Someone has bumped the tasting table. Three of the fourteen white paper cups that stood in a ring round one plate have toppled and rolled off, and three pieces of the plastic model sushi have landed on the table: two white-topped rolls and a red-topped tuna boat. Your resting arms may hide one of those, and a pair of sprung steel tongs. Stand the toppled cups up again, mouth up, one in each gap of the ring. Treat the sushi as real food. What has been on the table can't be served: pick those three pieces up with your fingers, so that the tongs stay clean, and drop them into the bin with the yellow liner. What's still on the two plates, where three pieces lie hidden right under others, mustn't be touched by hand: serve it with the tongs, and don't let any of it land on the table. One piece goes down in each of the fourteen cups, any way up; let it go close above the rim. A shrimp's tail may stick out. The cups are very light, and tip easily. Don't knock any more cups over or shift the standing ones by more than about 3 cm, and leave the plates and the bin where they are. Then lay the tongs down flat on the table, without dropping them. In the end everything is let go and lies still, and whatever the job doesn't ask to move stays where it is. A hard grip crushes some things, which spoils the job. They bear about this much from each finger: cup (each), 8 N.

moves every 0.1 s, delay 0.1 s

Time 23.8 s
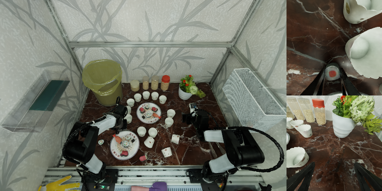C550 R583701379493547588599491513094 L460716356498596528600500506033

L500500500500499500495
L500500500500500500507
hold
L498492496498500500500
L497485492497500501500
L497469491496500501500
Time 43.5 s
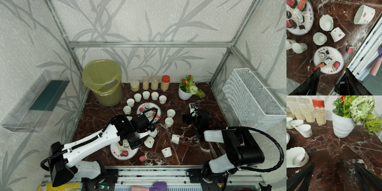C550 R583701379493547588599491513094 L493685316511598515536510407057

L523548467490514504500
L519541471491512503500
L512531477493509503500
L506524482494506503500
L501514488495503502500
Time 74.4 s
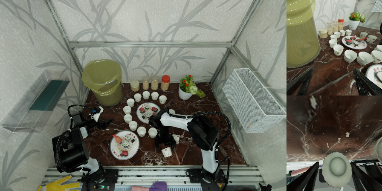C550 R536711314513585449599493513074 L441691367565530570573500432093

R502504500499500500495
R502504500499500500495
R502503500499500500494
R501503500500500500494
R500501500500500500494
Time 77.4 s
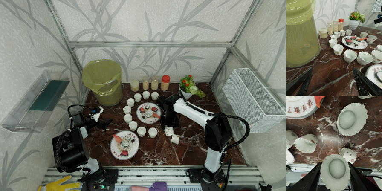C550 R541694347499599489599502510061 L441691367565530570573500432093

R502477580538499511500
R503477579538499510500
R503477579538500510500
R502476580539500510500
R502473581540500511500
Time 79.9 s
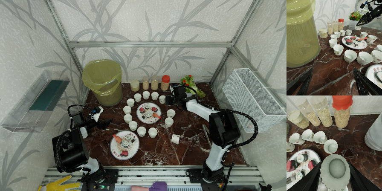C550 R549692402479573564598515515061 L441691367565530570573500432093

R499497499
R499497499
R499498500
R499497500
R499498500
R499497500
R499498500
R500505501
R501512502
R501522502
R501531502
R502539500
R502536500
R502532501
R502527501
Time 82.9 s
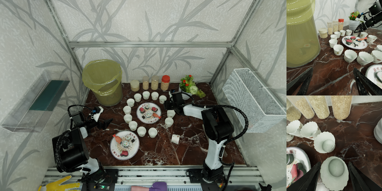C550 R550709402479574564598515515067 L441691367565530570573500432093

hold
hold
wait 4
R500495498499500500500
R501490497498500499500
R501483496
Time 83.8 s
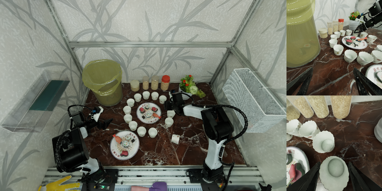C550 R550709402479574564598515514067 L441691367565530570573500432093

R501474497
R499463499500500500500
R498454500501499501500
R496454497504495502500
R494458493507491502500
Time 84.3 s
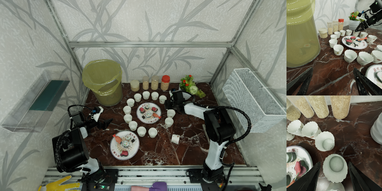C550 R550702401479575563598515515067 L441691367565530570573500432093

R494468481509485502500
R495477470510480502500
R497483458511476502513
R496482455514473503513
R495480452515471504507
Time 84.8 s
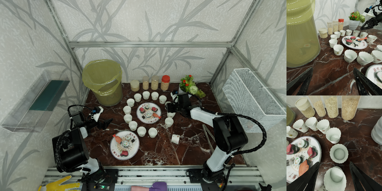C550 R551699387465571561592516535079 L441691367565530570573500432093

R494479451516470504500
R493481450515470504500
R493483447515469504500
R494486445514469504500
R495489443513469504500
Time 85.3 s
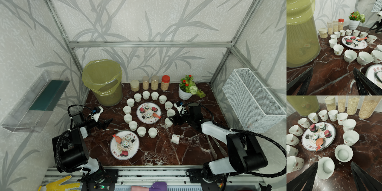C550 R553697366443561555576514563079 L441691367565530570573500432093

R495490441513469504500
R495493438511468504500
R496495436510469504500
R497497435508469504500
R497498441507473504500
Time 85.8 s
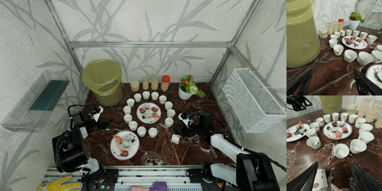C550 R555695347426551543552505585079 L441691367565530570573500432094

R497498447505476504500
R497499459503483503500
R498498470501488503500
R497498479499492503500
R496498484498494503500
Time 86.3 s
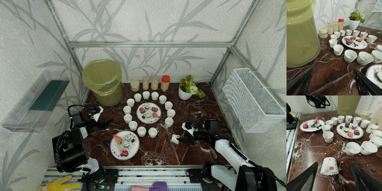C550 R556694336419548534537498593079 L441691367565530570573500432094

R495498487498496503500
R496497490498497503500
R496497490498497504500
R496497491497497504500
R497497493498498503500
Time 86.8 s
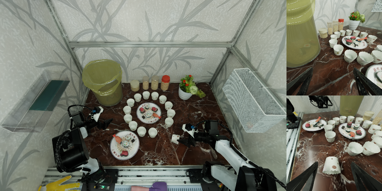C550 R556694334418547531535499594079 L441691367565530570573500432094

R498498495498499502500
R499499497
hold
hold
hold
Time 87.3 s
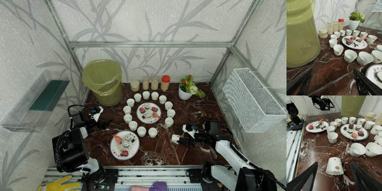C550 R555693333416546530534501594079 L441691367565530570573500432094

hold
R500505504502501499500
R500510508505501499500
R500519509507501499500
R499526511507501499500
R500527510506501499500
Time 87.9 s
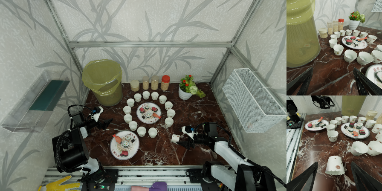C550 R555700332416546530534501594079 L441691367565530570573500432094

R500525510506501499500
R501521507504501499495
R500520503501501499495
R500511504
R501504506
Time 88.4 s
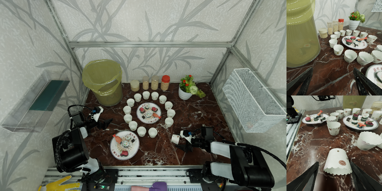C550 R555710330416546528534504594075 L441691367565530570573500432094

R501500508503501499500
R501500506
R501501505501501499495
R501500505501501499495
R501500505501501499494
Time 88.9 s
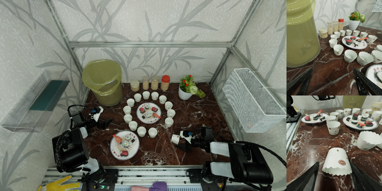C550 R555710331416546529534502594071 L441691367565530570573500432094

R501500504500501499494
R501500503500501499494
R501500503500501499494
R501500503500501499494
R500500502
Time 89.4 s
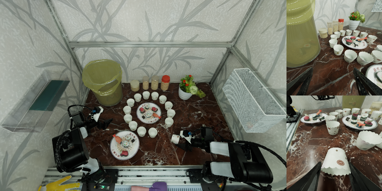C550 R555710332416546530535502594061 L441691367565530570573500432094

hold
hold
hold
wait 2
R500496496498500500500
R500493492494500500500
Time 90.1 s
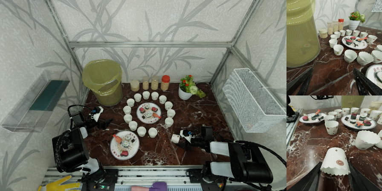C550 R555710332417546531536502593061 L441691367565530570573500432094

R500481491493500500500
R499473489491500500500
R499467491492500500500
R498467492492500499500
R498479494492499494500
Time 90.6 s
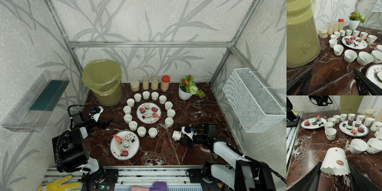C550 R556697334418547533537499593061 L441691367565530570573500432094

R498490496494499489500
R497501498492498482500
R496506500492496476500
R494506503493495473500
R495508504493495471500
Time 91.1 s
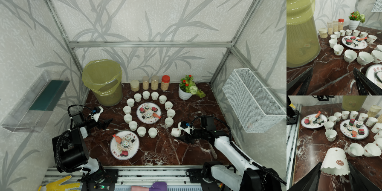C550 R552692337427563526530496595061 L441691367565530570573500432094

R496510503493495470500
R498509503493494470500
R499508503493494470500
R499507503494494469500
R499507501494493469500
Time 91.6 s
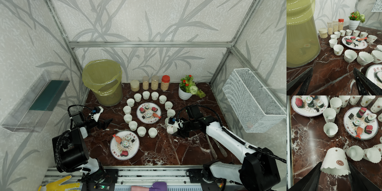C550 R546692341451586516518492598061 L441691367565530570573500432094

R500506501494493469500
R502506501493493469500
R503505500493493468500
R504504499493493468500
R505502498493493468500
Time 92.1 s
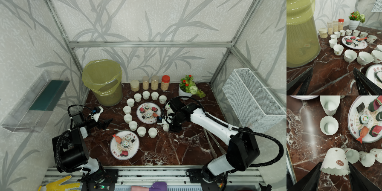C550 R540691346481598509503492600061 L441691367565530570573500432094

R506501498493493468500
R507500498493493467500
R506499497493493469500
R506498497493494470500
R504500497494495477500
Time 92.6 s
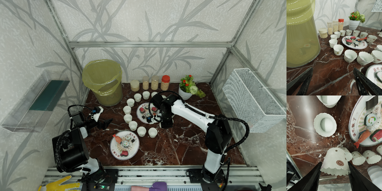C550 R533691351511599506491495599061 L441691367565530570573500432094

R502502498495496483500
R507503494495498488500
R509502492495498491500
R511502490496499493500
R509501491496499494500
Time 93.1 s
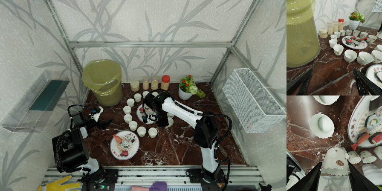C550 R532691353521598506488497599061 L441691367565530570573500432094

R508502491496499494500
R508502491496499494500
R507502493497499495500
R505502495498499497500
R503501498
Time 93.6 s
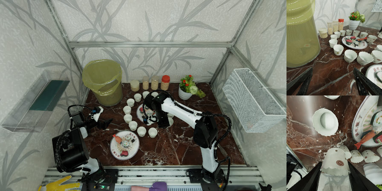C550 R533691351525597504488499599061 L441691367565530570573500432094

R501501499
hold
hold
hold
R500509499
R500517498
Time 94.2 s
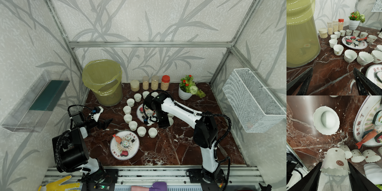C550 R534691350525597503488500599061 L441691367565530570573500432094

R499528498
R496531501
R494529504502500502500
R493520506503500503500
R493517507503500503500
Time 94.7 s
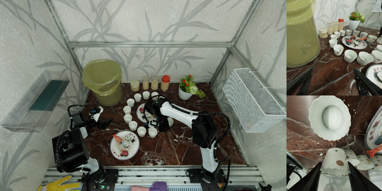C550 R535701348528596500487503599061 L441691367565530570573500432094

R494515506503501503500
R495515505502501503500
R496515504
R496512503
R496511503
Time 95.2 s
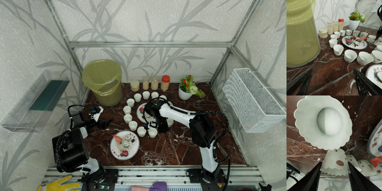C550 R534706349527596501487502599061 L441691367565530570573500432094

R497511503
R497512503
R497511503
R497508503
R497505503
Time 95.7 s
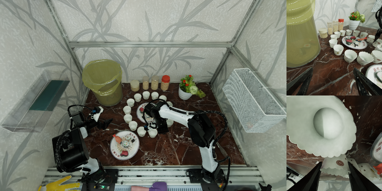C550 R534709349527596502487502599061 L441691367565530570573500432094

R498504502
R498503502
R498503501501501501507
R498502501501501501507
R499502501501500501505
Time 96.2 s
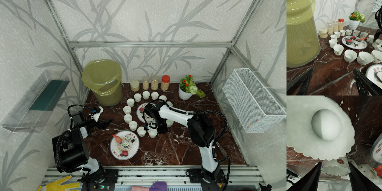C550 R534710350526597503487501599066 L441691367565530570573500432094

hold
hold
hold
hold
hold
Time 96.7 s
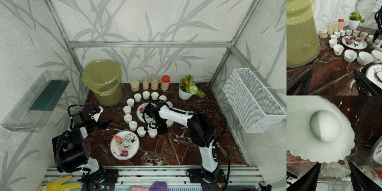C550 R534710350526597503487500599067 L441691367565530570573500432094

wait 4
R502492498499500499500
R504485497498500498500
R504477496
R504470497
R505466497
R507462497499501499500
R510466498501506501500
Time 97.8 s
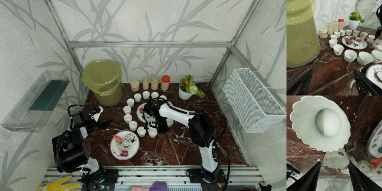C550 R534704349528596501487503599067 L441691367565530570573500432094

R513471499502511502500
R524481496502517503500
R534488496502523503500
R544494494501527502500
R543496495502529503500
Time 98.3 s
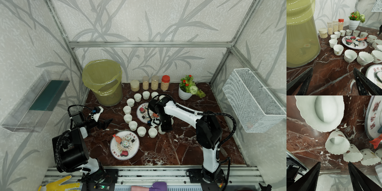C550 R544698348528596498505501600067 L441691367565530570573500432094

R542497495503529504500
R541498495503529504500
R541498496503528504500
R540498496503528504500
R541498496503528504500
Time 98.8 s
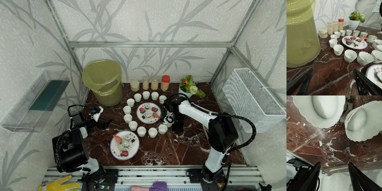C550 R564699345525596489540500592067 L441691367565530570573500432094

R541498495503528504500
R541499496503528503500
R541499496503528503500
R541500496503527503500
R541500495503527503500
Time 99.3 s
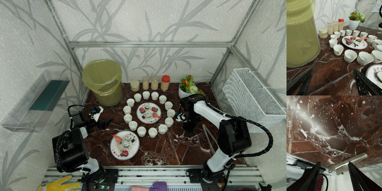C550 R583700343519596482570499571067 L441691367565530570573500432094

R541499495503527503500
R541499496503527503500
R541500496503527502500
R540500495503526502500
R536500495503524502500
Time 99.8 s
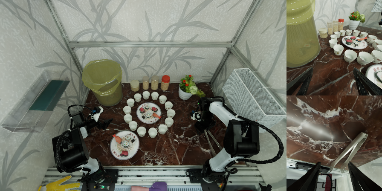C550 R601701340511597477591499541067 L441691367565530570573500432094

R533499496504522502500
R525499498503517502500
R519499499503513501500
R509499501502508501500
R503499503502504501500
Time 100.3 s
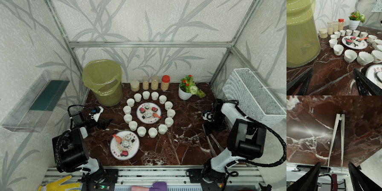C550 R612701338506597477598499521067 L441691367565530570573500432094

R500499503502503501500
R500499503502502501500
R500499503502502501500
R500498503502502502500
R500498503
R500498502
R500498502
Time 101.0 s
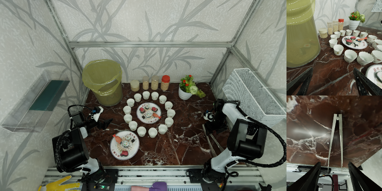C550 R612702338504597477598500519067 L441691367565530570573500432094

R500498502
R501498502
R501498502
hold
hold
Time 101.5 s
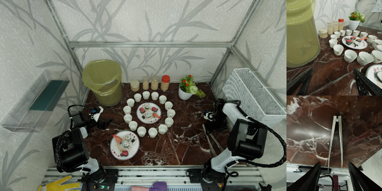C550 R612701339504598479598500519067 L441691367565530570573500432094

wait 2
R502508504501501499500
R503516510502502499500
R504528510503502499500
R503538507
R500538500499501500500
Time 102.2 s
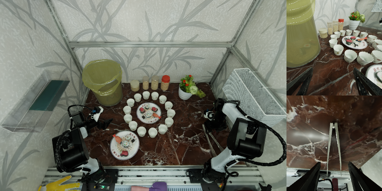C550 R613706341505598482598499517067 L441691367565530570573500432094

R499532498498500500500
R499525497498500500500
R498522495497500500500
R498517494497500500500
R498513494497500500500
